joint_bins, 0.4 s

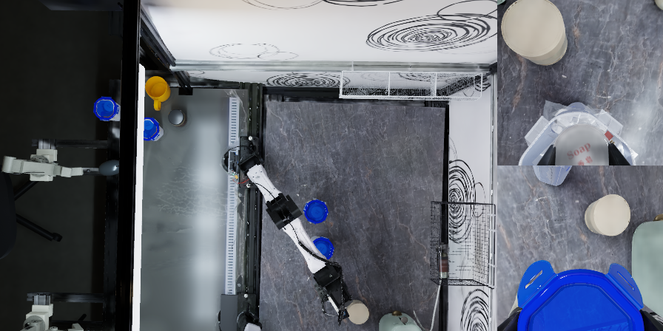R joints -18 92 96 -85 -19 -107, 312 -347 237, 25 27 -93, 97 -2 26, 85. L joints -55 132 126 -55 4 9, 312 -165 145, 20 -44 -88, -90 -43 0, 40. Camera 23 256 2016, -1 2 -100, 100 2 -1

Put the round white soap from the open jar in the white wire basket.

128 128 128 128 128 128 215 128 118 129 130 128 128 90
